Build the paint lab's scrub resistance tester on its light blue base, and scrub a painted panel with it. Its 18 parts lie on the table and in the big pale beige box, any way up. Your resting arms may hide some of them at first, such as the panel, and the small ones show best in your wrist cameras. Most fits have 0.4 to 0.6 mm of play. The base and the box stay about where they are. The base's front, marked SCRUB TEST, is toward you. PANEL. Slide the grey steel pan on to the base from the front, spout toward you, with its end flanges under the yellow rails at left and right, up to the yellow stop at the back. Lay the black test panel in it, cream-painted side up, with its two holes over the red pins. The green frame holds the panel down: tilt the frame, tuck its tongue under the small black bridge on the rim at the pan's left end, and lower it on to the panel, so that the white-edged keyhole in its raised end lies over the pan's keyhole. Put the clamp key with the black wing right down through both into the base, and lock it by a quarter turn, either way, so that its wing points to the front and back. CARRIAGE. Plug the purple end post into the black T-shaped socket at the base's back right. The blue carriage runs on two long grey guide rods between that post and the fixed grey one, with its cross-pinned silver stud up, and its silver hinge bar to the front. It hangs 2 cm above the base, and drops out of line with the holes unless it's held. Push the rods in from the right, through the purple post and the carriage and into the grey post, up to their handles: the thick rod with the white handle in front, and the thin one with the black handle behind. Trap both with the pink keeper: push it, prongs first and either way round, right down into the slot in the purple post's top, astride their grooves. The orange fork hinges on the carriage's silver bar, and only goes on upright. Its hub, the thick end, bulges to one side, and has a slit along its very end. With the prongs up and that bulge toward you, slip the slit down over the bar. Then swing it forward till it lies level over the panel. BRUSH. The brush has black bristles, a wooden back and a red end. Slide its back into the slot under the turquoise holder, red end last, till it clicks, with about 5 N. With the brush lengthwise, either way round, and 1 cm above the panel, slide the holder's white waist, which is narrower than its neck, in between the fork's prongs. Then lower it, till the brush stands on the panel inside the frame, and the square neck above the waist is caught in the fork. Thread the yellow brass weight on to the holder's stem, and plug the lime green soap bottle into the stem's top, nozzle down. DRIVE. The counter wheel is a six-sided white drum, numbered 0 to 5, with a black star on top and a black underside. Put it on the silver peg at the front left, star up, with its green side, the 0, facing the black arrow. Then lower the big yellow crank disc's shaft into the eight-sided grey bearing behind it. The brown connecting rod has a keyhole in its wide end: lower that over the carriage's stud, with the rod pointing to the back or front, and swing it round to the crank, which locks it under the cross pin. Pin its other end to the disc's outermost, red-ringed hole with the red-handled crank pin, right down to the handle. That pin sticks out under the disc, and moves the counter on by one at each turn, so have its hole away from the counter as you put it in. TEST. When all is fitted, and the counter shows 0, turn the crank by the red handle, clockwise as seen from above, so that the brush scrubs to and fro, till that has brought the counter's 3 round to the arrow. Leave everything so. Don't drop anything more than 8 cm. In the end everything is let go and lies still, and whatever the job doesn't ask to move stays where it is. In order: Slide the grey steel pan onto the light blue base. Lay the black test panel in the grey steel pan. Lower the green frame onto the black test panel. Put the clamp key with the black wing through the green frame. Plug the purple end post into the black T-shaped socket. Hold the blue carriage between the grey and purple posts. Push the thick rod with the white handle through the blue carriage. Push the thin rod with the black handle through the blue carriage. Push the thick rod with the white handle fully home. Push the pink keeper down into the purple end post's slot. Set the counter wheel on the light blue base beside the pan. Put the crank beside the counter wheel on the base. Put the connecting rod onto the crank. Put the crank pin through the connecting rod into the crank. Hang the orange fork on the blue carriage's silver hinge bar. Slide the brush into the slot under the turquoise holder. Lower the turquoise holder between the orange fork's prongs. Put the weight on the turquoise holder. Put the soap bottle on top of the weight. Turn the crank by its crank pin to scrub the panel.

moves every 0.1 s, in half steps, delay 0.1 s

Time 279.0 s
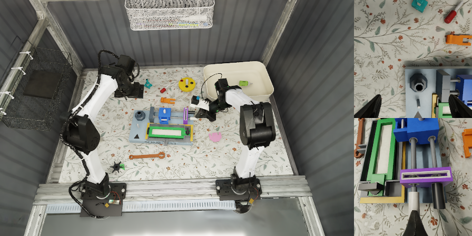C560 R513719377428570498507510599000 L432696397506594533600496491083

R539522493494508485500 L441514525504504500500
R536522492494508485500 L442516527506504499500
R528520494495506487500 L430518530506504499500
R516510496497502490500 L442518527506502499500
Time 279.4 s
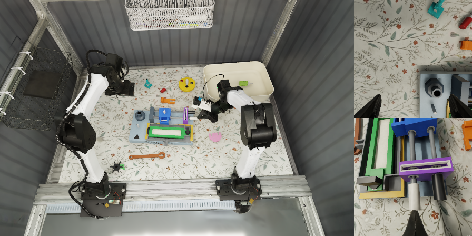C560 R518722376431573498511513599000 L421696401505593535600497493083

R506500503 L441522525504502500500
R501496506 L443528521503502501500
R499492507 L439532521502500499500
R498492508 L439534521
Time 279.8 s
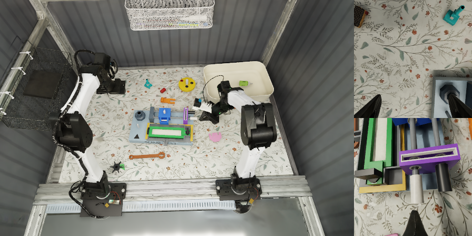C560 R519723375434575498512514598000 L412696404504592538600498495083

R498492508 L451538519499500498500
R498492508 L466542516
R497494506 L476546515496502497500
R497496504 L480548513495502498500
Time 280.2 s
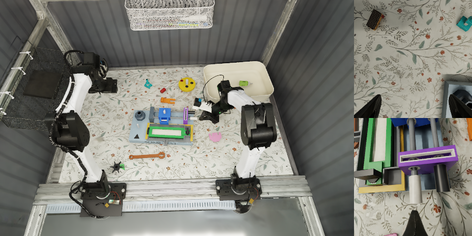C560 R519723376434575498512513599000 L402696405502591541600499498083

R496498502 L483552511493502499500
L485552510492502498500
L487550509492502498500
L484550508492500498500
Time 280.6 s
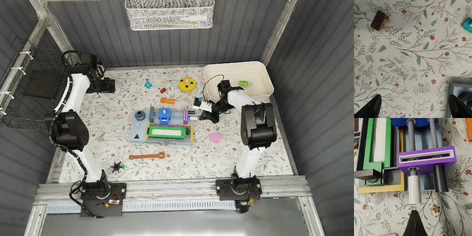C560 R519723376434575498512512599000 L399697406501591541600499499083

L484548508494500497500
L489546508494500497500
L495544507494502497500
L499546507494502497500
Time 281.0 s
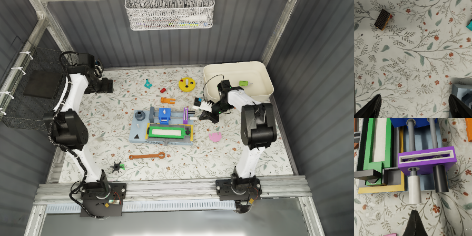C560 R518722376433575498512513599000 L397697406501591540600499500083

L502546508494504497500
L501546506494504497500
L503546505492502498500
L502540504492502498500
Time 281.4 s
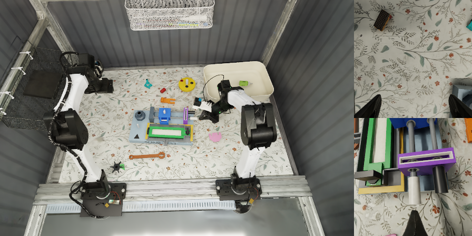C560 R518722376433574499511512599000 L397700407502592539600499499083

L502522504
L501504502
L498496501
L500496500
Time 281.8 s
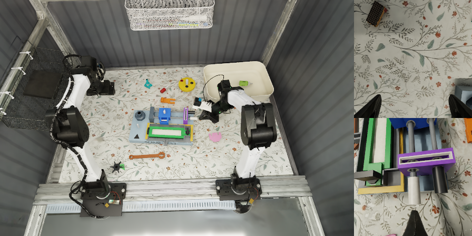C560 R518722376433574499511512599000 L397704407503593537600498499083

L499496498
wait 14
R494500501
R487502500
R488502502
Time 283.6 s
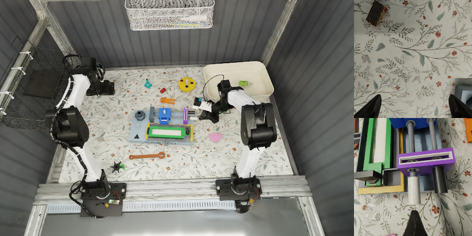C560 R518722377433574499512512599000 L397704407503593537600498499083

R485502501
R483502502497502499500
R483504502
R483504502
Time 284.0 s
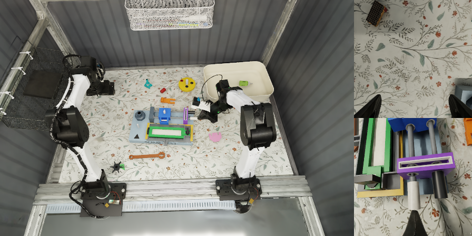C560 R516722377433574499512512599000 L397704407503593537600498499083

R480506504
R477506503
R483506502
R490506503
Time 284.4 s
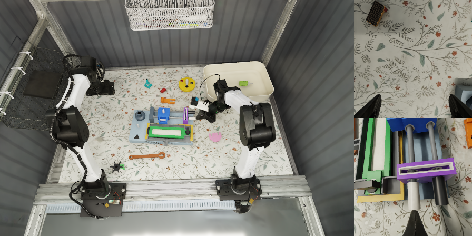C560 R514722377433574499512512598000 L397704407503593537600498499083

R495506503
R496508502
R496508502
R496508502
R496508500
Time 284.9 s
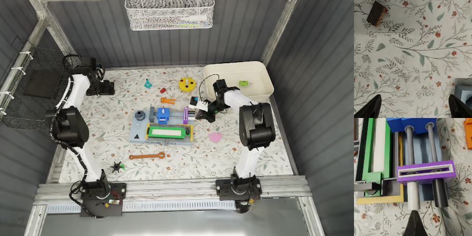C560 R514722377433574499513513598000 L397703407503593537600498499083

R497508499
R499506498
R499504498
R499504498
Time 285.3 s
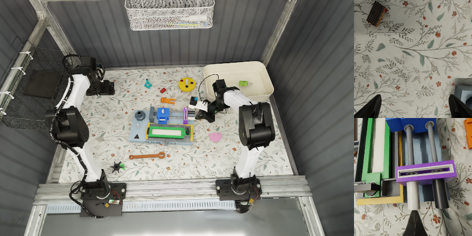C560 R514722377433574499513513598000 L397703407503593537600498499083

hold
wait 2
R490494498500500504500
R478486498501498511500
R480486497501496511500
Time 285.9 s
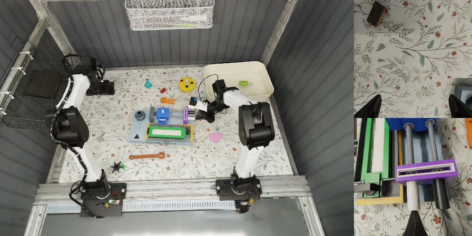C560 R513723377433574499513514598000 L397703407503593537600498499083

R481486499503496510500
R481486499503496510500
R481486499503496510500
R481486499503496510500
R481486499503496510500
R481488499503496510500
R481488499503496510500
R481488499503496510500
R481486499503496510500
R492494498500498504500
R502500499500500500500
R515496499
R526492498
R532490496
R537488496
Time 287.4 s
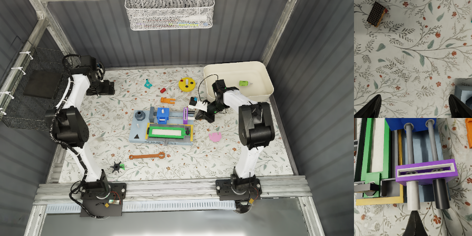C560 R514723377433574499513513598000 L397703407503593537600498499083

R537486496
R534486496
R531486495
R532486492
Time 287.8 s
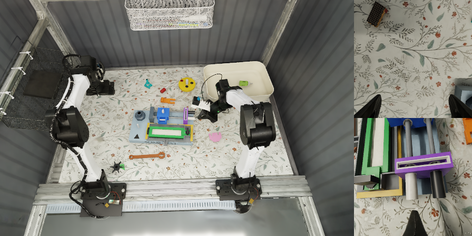C560 R517722377433574499513513598000 L397703407503593537600498499083

R532486492
R526486493
R520486494
R515486494
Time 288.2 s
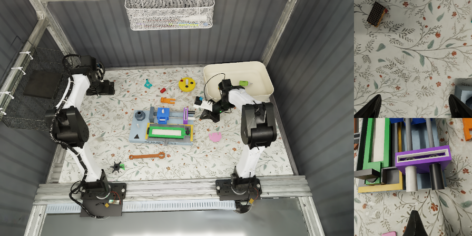C560 R519722377433574498512513598000 L397703407503593537600498499083

R515488494
R515488494
R513488495
R508490498
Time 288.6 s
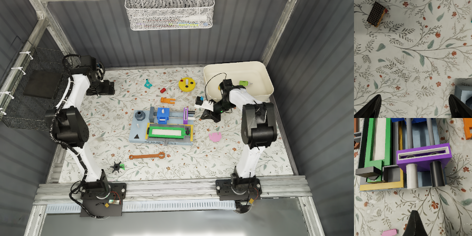C560 R521722377433574498512514598000 L397703407503593537600498499083

R504490498
R500492500
R500496500
hold
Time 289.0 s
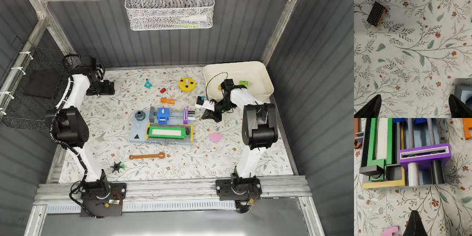C560 R521720376433574498512514598000 L397703407503593537600498499083

hold
hold
R507502496491510491500 L523490488503498501500
R513504491483520484500 L547478477
R518506486474530477514 L571466460503494501492
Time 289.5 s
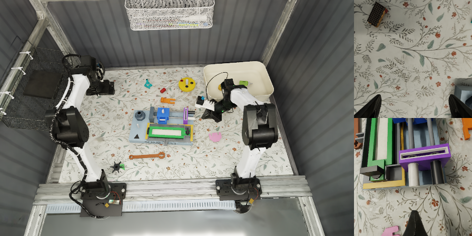C560 R521720376433574498514515598000 L398702407502592538600498499083

R523508483472536472513 L590466448500490500492
R526512481470538469524 L595472436497484499490
R525516480470538469514 L589480430493478499494
R525518480470540466520 L587484429494476501491
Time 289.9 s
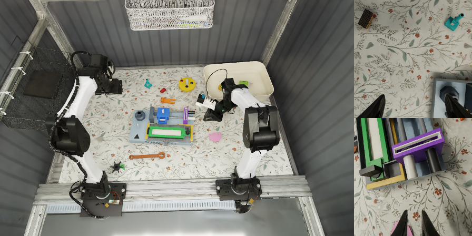C560 R525720374441581499532525591026 L416692400503590543600497500071

R527518479470542466513 L585484430494474501494
R527516479473542467520 L585484434496476502491
R529516478475544466514 L584484437498478501493
R531518477476548463521 L584478444503480501489
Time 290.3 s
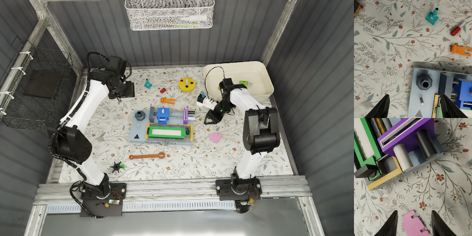C560 R527720372451587499549529582048 L431687391501590544600496505061

R534520475475550461514 L585470450506482499492
R538524473477554460520 L585464455510484497488
R540526472478556459514 L584466458510484497492
R547526473481568456521 L580470459510482497486
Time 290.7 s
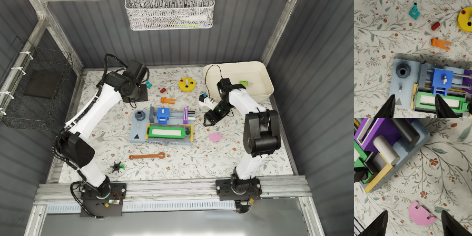C560 R531721370465594500572527563078 L451681382503588548600493507044

R553524476482576453514 L580478462510482497490
R551524473488576452507 L584488466509480495488
R547522468491574453500 L592498469509480495493
R538520466494560458500 L612498468510486493500
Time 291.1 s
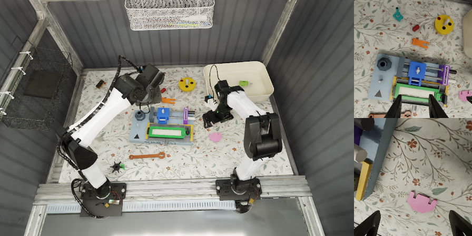C560 R536722367480598502591517538092 L465673376508583555599485509030

R532516471497548465500 L630494463512492489500
R527516479499534473500 L616498467510494490500
R522516482499524478500 L595506474509494491500
R518514488500516482500 L559516487504494498500
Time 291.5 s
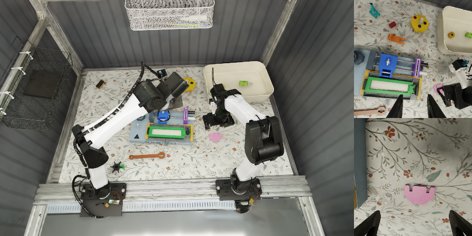C560 R538723362493600503598506518092 L489668367518578560596474505028

R516514492499510485500 L537520496503494501500
R517514493500506487500 L518522504503494505500
R514512492501504488500 L507526505502494508500
R514514492499504489500 L506526506500496509500
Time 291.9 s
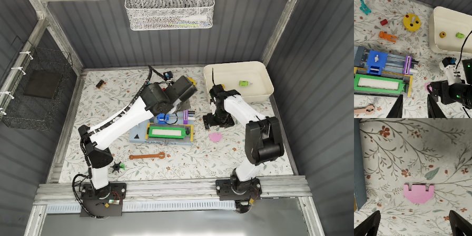C560 R539723362495600503599504514092 L492667366519576562595471506028

R512510496500502491500 L506528506500496509500
R507506501502502495500 L506528506500496509500
R504504503 L506528506500498509500
L506526506499498507500
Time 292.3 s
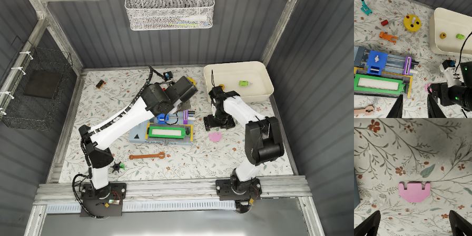C560 R540724361499600502599501513092 L493668366518576562596471507028

R497500504 L502518504
L499510503
L498506501
L500506500
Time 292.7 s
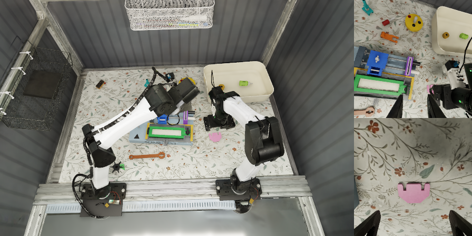C560 R540724361500600503599500513092 L493670367516577562596474508028

hold
hold
hold
hold
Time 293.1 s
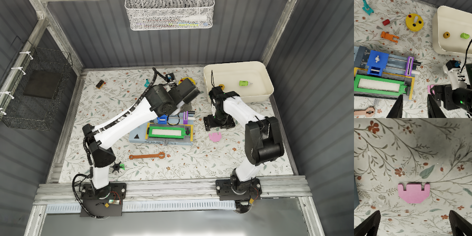C560 R540724361500600503599500513092 L493671367516577562596474508028

hold
R500518500
R499534498
R499548498500498500500
R498548501
R498544505
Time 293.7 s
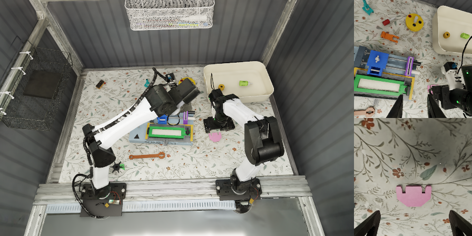C560 R540728360500600503599500513092 L493671367516577562596474508028

R498538505
R498532505
R497530504
R499530503
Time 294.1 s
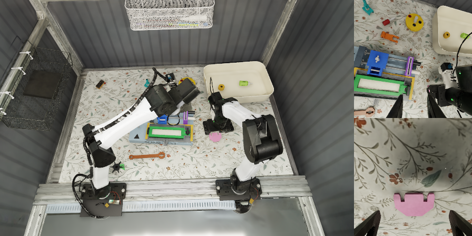C560 R540733361499600504599500513092 L493671367516577562596474508028

R500530500
R500524500
R500520500
R500518500
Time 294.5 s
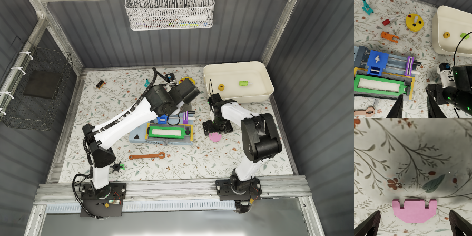C560 R540735361499600504599500513092 L493671367516577562596474508028

R501516497
R503516496
R503512496
R502512495
